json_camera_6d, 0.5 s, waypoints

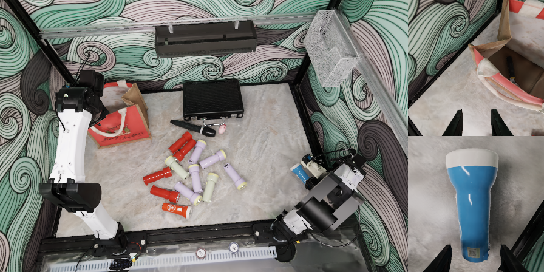R 446 193 960, -10 29 95, 85 -47 23, 55. L -405 -58 826, -47 15 87, 66 -59 46, 31. Camera 979, -2 -50 -87
{"right": {"position": [0.446, 0.193, 0.960], "rotation": [-0.514, -0.834, 0.200, 0.852, -0.471, 0.229], "gripper": 0.055}, "left": {"position": [-0.405, -0.058, 0.826], "rotation": [-0.585, -0.791, -0.180, 0.662, -0.594, 0.457], "gripper": 0.031}}

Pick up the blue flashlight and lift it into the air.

{"right": {"position": [0.442, 0.202, 0.981], "rotation": [-0.519, -0.837, 0.174, 0.845, -0.474, 0.247], "gripper": 0.054}, "left": {"position": [-0.405, -0.058, 0.826], "rotation": [-0.585, -0.791, -0.180, 0.662, -0.593, 0.458], "gripper": 0.031}}
